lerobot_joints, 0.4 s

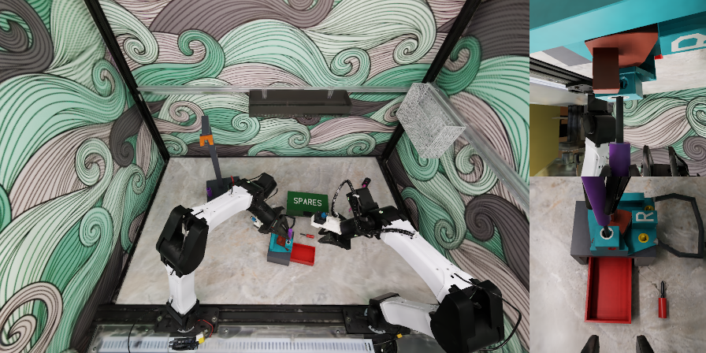R joints 16 72 53 -52 -35 -57, 222 -139 151, 12 63 -77, 98 -19 0, 25. L joints -35 109 84 -57 51 -99, 232 -24 145, -37 -69 -62, 86 -50 4, 13. Camera -123 49 879, 64 1 -77, 0 -100 0
{"right_j1.pos": 16.2, "right_j2.pos": 71.8, "right_j3.pos": 53.1, "right_j4.pos": -51.8, "right_j5.pos": -35.4, "right_j6.pos": -56.7, "right_grip.pos": 27, "left_j1.pos": -35.1, "left_j2.pos": 108.8, "left_j3.pos": 84.2, "left_j4.pos": -56.7, "left_j5.pos": 50.9, "left_j6.pos": -98.9, "left_grip.pos": 14}

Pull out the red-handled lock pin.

{"right_j1.pos": 16.2, "right_j2.pos": 71.8, "right_j3.pos": 53.1, "right_j4.pos": -51.8, "right_j5.pos": -35.4, "right_j6.pos": -56.7, "right_grip.pos": 28, "left_j1.pos": -35.0, "left_j2.pos": 111.1, "left_j3.pos": 83.1, "left_j4.pos": -55.7, "left_j5.pos": 51.2, "left_j6.pos": -98.8, "left_grip.pos": 0}
